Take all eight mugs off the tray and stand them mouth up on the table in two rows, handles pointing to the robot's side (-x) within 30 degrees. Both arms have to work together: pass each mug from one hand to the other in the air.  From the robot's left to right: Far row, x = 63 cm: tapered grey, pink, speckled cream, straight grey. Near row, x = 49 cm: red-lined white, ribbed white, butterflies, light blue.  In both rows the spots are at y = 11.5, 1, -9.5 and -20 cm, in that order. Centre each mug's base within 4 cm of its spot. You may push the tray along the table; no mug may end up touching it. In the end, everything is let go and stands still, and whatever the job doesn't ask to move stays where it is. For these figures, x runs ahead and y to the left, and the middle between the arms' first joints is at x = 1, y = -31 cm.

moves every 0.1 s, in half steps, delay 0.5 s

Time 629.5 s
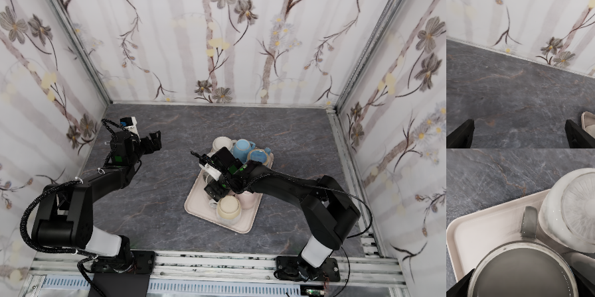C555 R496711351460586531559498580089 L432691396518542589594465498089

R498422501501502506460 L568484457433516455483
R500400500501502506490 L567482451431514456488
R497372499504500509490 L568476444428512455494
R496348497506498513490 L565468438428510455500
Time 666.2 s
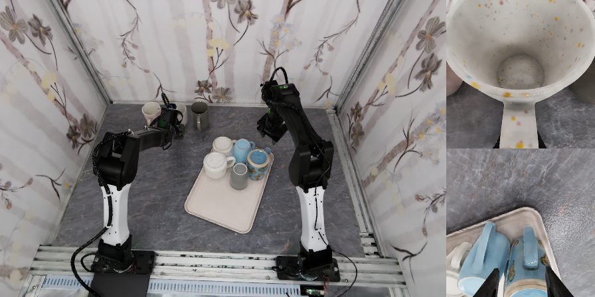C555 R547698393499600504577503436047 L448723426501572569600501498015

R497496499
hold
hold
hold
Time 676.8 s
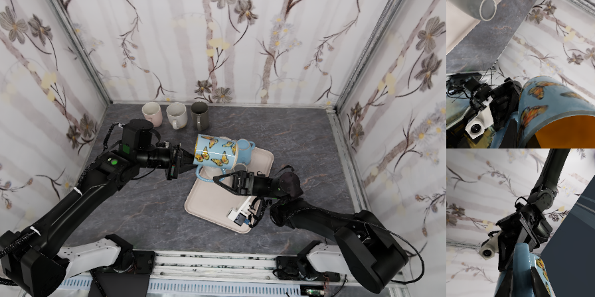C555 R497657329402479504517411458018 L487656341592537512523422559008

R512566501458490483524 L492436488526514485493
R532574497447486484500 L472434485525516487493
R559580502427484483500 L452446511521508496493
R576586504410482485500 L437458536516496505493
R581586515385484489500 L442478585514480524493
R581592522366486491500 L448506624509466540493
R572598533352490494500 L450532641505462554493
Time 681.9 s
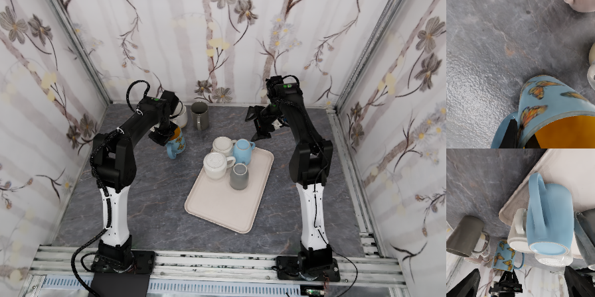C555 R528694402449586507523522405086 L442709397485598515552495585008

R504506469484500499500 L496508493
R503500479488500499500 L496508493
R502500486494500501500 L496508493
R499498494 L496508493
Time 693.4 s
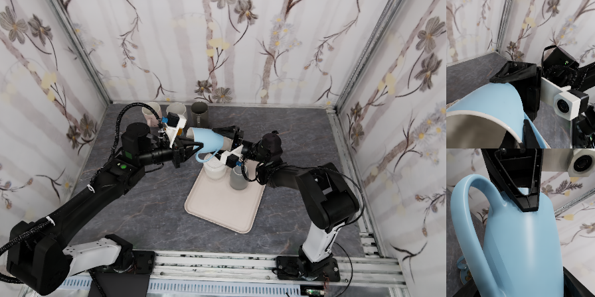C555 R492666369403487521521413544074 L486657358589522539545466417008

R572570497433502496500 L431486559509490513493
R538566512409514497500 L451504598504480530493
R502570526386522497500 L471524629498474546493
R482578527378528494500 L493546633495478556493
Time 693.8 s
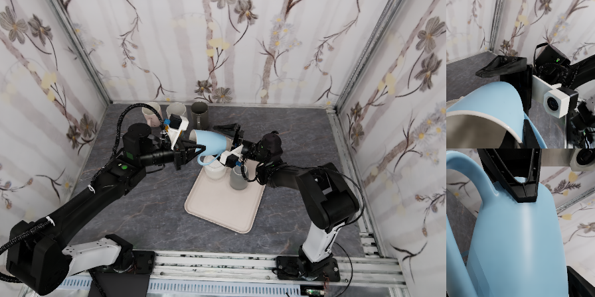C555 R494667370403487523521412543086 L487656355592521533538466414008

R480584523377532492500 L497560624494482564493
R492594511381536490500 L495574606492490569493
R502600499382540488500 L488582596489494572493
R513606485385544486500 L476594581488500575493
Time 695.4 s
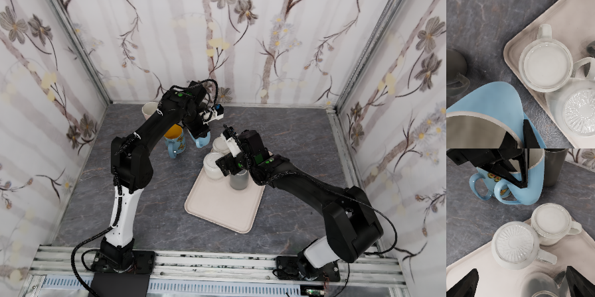C555 R507693368451567555579507561091 L483699398524596517550502414007

R523536475484516490500 L479510511504496504493
R509530482487508496500 L474512502498496505493
R504530482486502498500 L470514493492496506493
R504530480486500498500 L470514493493496508493
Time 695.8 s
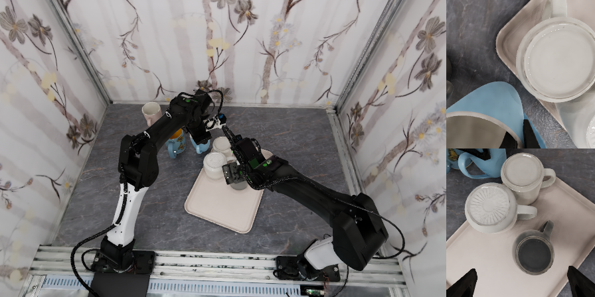C555 R518697358481583552594501533092 L483710398518598513547503412007

R504530480484500499500 L471514492493496508493
R505530479483500497500 L471514492493496508493
R505532479483500497500 L471514492493496508493
R505530479485500496500 L470514493493496508493
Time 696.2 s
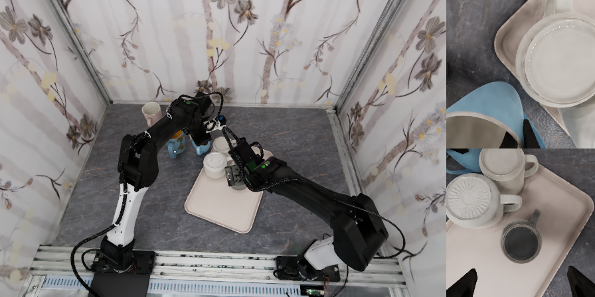C555 R520698357487584553596498527092 L483711399518597514547504412007

R504524480487500497500 L470514493492496506493
R504516485491500500500 L476514492492496506493
R504510489493500499500 L477514494494496505493
R504508494 L477512494494496505493
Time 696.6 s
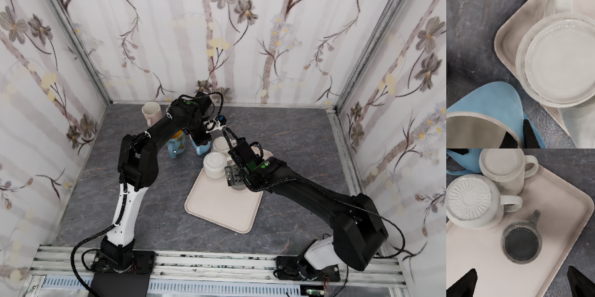C555 R520699357487584552596498527092 L483711399518597514547504412007

R503506496 L479512493494496505493
L481512494494496505493
L486512494494498505493
L489512492496498504493
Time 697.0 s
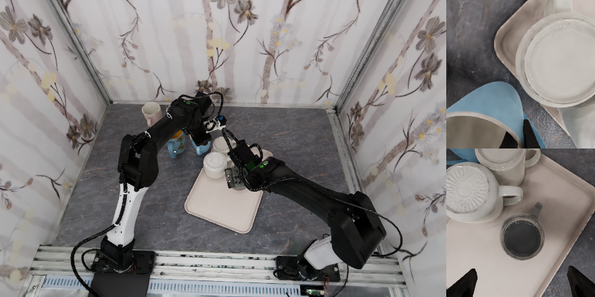C555 R520701355487587548596499527092 L483711399518597514547504412007

L490512494496498504494
L490512494496498504494
L490510494496498504494
L490510494496498504494
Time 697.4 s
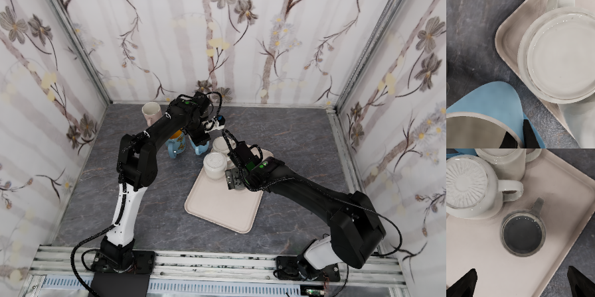C555 R521702355488587547596499527092 L482711399519597513547503412007

R493504517507502505500 L509486504504502496493
R486508534513506509500 L528460515514504488494
R485528550515508508500 L525460514513504489530
R487542563515510508500 L522462513513504489530
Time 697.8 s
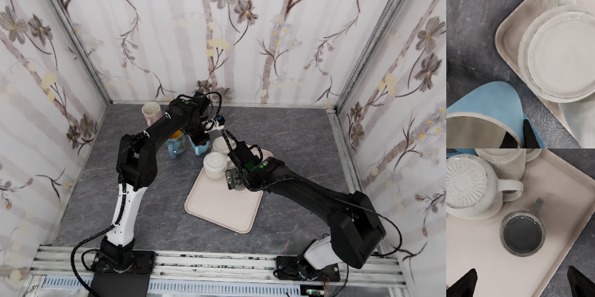C555 R521702355488587547596499527092 L482711399518597513547503412007

R492548560512508505500 L521464512512504492521
R493546553509504504500 L522464509510504493500
R492534542508500503500 L513452496504504494500
R491526536508498503500 L507438483500504496500
R493520526505496502500 L510400488502494486500
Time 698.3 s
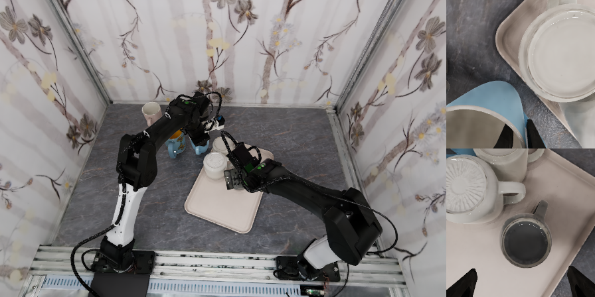C555 R519706357487586549597500526092 L482711399518597513547503412025

R495516521 L513370491502484477500
R496508515503496501495 L527356491494458452500
R498502510503496501495 L539356485483432430500
R499500507502496499460 L542362472471424420500
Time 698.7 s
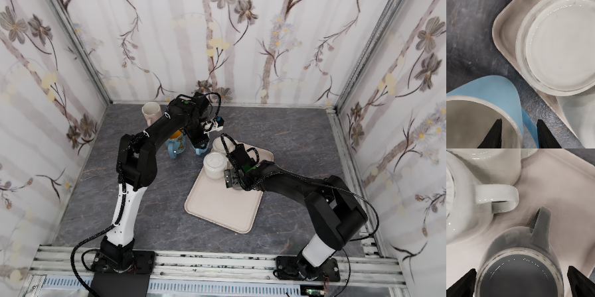C555 R520716363489586549597500523092 L480711397516598510548501412036

R502498504499498498460 L546366468468424418500
R498462514505498502460 L547370465463430418500
R494424523511498504460 L548370462460434420500
R502402517508498503460 L542368459454438422500
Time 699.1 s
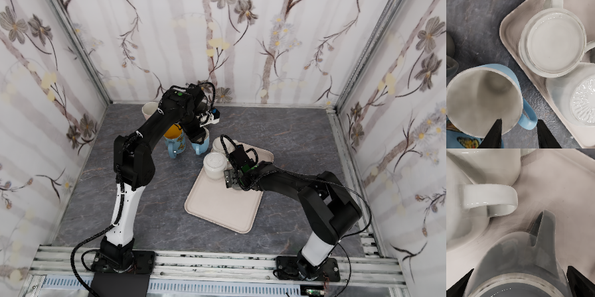C555 R520720364489587549597499523088 L478698395525597507561490422036

R504384513508498503490 L536368455450442422500
R502352513513492507490 L530372449444448425507
R499334512513488509490 L523374444443454426507
R469310531526466516490 L520380445446462433508
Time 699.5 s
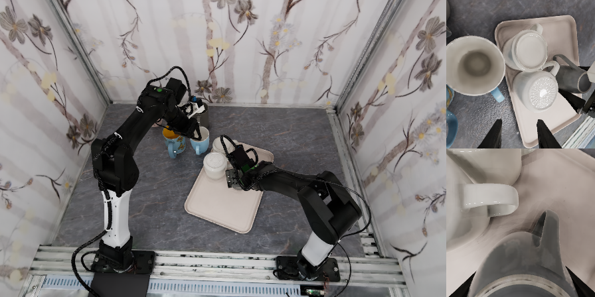C555 R520719364490587548597499524079 L477686386551586502579454459036

R441292552538446523490 L514388444451470437500
R413298577555430529490 L512408456467480452506
R394306591569420530490 L507428465482488464500
R393314590581416527490 L513442482496496475500
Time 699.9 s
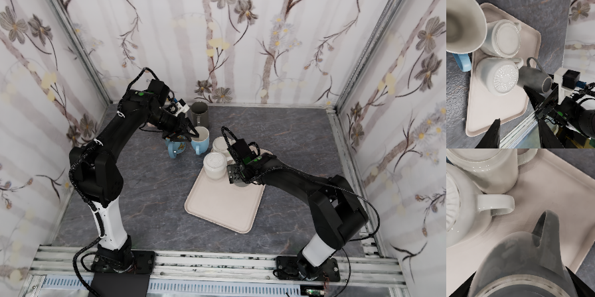C555 R521708364490588546597498525079 L476676378571571498571429498041

R392316588590414524490 L516450492506502481500
R402322576600416521490 L518452500512504483500
R412322566608418520490 L519454502514506484500
R427332550615424516490 L519454502515506486500
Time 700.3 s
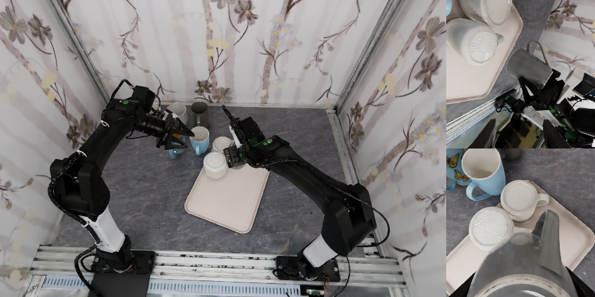C555 R514685371471580552589503545079 L474668369584554497551421533049

R437342539619428514490 L517456503515506486500
R447364524622434511490 L514458502514504488500
R455382513621438509490 L512464501513504491500
R464402505622444506490 L509474500511502495500
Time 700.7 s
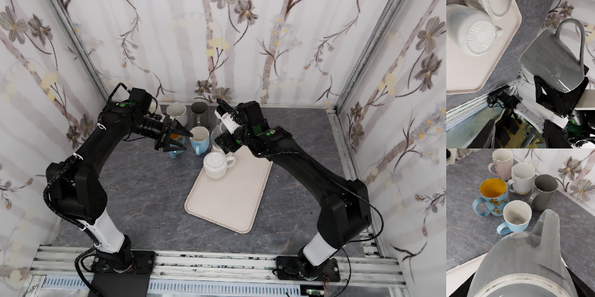C555 R502671381445562556566492574079 L474667367586551496548422540050

R471410496622448506490 L505486502505502497500
R480418488623452505490
R486426480626454506490 L503504501
R493438472626458506490 L500508500
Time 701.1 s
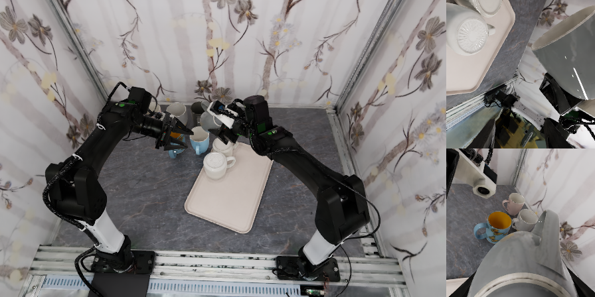C555 R495662388423534554538456582079 L475663368589546497544418536050

R497448463625462504490 L500510500
R505462453621466504490 L500510500
R511470445619468505490 L500510500
R513480446607472504490 L500510500
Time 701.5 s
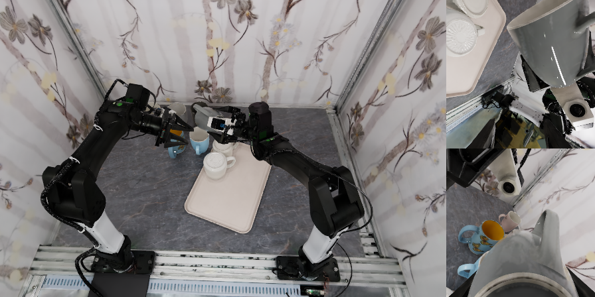C555 R492665389412516544519426564079 L476660368590545498543416532050

R517488449596478503490 L498510501
R516492461569486503490 L498510501
R513496473548490503490 L499508503
R509480487536494504490 L499508503
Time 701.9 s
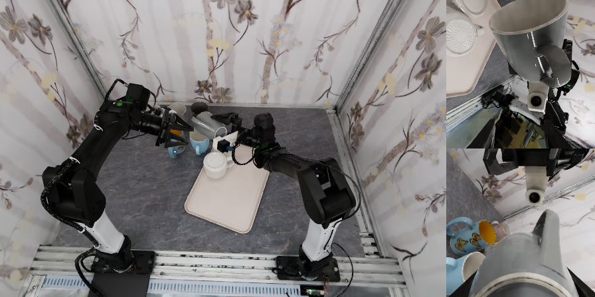C555 R492672385405502532508405531079 L476660368590545498543416532050

R506466495530498505490 L499506503
R505458497526500507490
R504456498524500508490
R504458498523500506490
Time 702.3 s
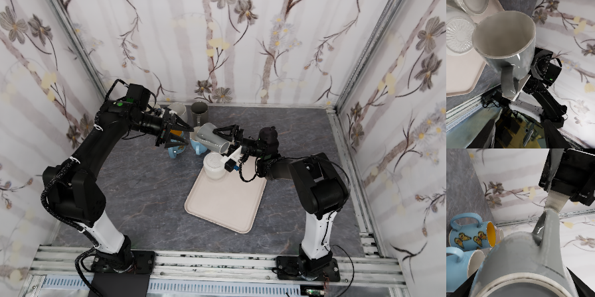C555 R494679379403498523505401509079 L476661368589545498543416533050

R504458500521500507490
R504462500519500506490
R503466501516500505490
R503474501511500504490
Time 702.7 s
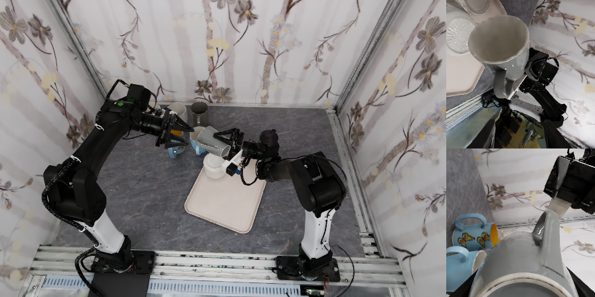C555 R495681378402497521504400505079 L476661368589545498543416534050

R500480500508500503490
R498484501
R499486503
R499488503
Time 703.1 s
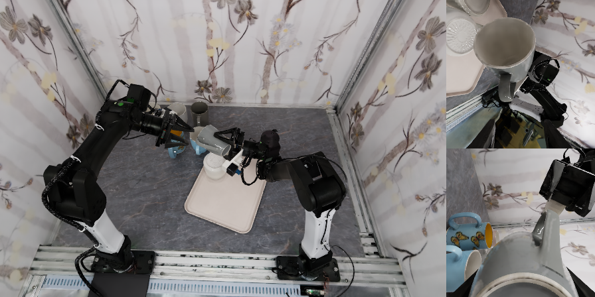C555 R495679378402495520505400500079 L476661368589545498543416533050

R500490500
R500494500
R500496500
hold
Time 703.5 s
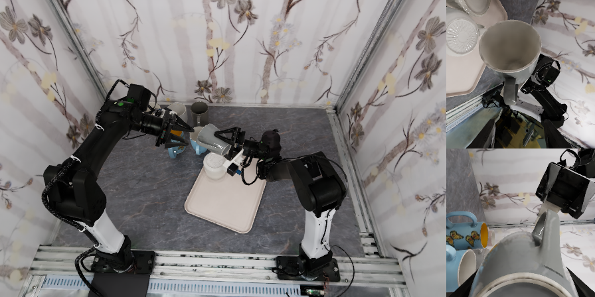C555 R495677378402493520507400496078 L476661368589545498543416533050

hold
hold
R494490505498506505490 L508508494500502504500
R487478511496514511490 L517516489501502511500
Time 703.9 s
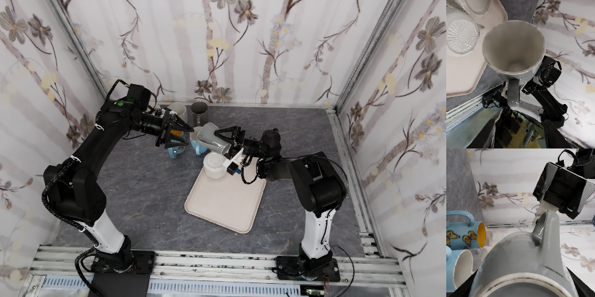C555 R495676378402492520507400495079 L476661368589545498543416533050

R477470512496518515490 L527518487502504513500
R470464506496518518490 L530518489503504514500
R465468497497514517490 L528512493504502512500
R468470494499510516490 L526508494504502509500
R477476494499508512490 L521504496503500505490
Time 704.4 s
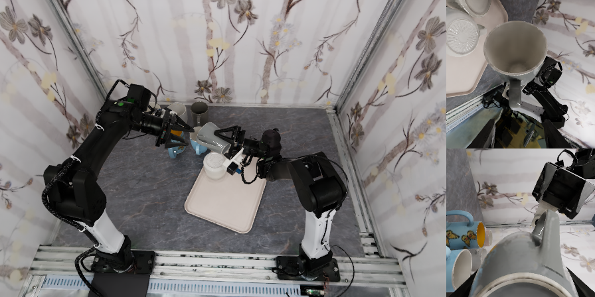C555 R495675379403491522508400495078 L476662368588547497545417533050

R484482495500506509490 L516502496502500504490
R490488498499504507490 L509498500501500502477
R496490500498502505490 L504498500500498500482
R497490499 L504496503502498499468
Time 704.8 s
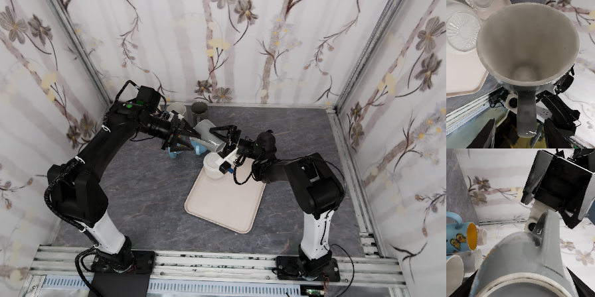C555 R490673378404487526512401495078 L481665365585552494551420530050

R497490499 L504496503502498499477
R497490499 L503498501501498502487
R497490499 L500500500501498502487
R497490499 L500500500501498502487
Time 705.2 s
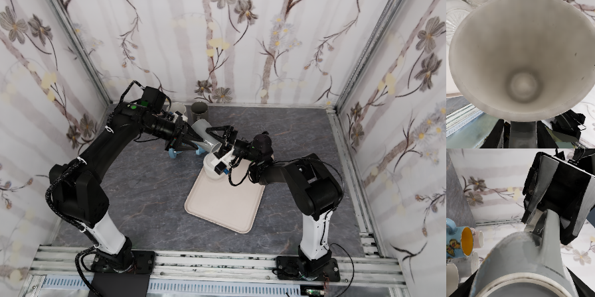C555 R488671377405485528514401495078 L483665364584554493553420529028

R497490499
R497490499
R496516500493502499515 L505484502509502496490
R494540501486500494515 L510466502516506492490
